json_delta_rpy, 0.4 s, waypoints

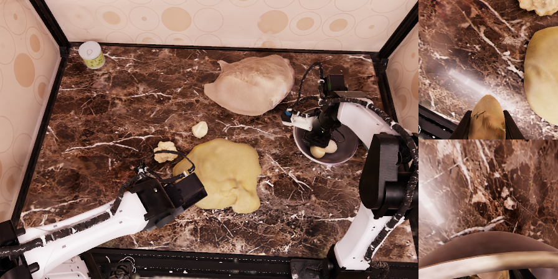R 389 -312 31, 12 2 -99, 91 -41 10, 45. L 167 125 81, 24 12 -96, 49 -87 1, 35. Camera -2 8 866, 42 -1 -91, -1 -100 0

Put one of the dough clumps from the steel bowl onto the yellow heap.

{"right": {"position": {"x": 3.8, "y": -0.5, "z": -4.0}, "rotation": {"roll": -0.1, "pitch": -1.1, "yaw": -0.2}}, "left": {"position": {"x": -0.2, "y": 0.0, "z": 0.0}, "rotation": {"roll": 0.0, "pitch": 0.0, "yaw": 0.1}, "grip": 0.35}}
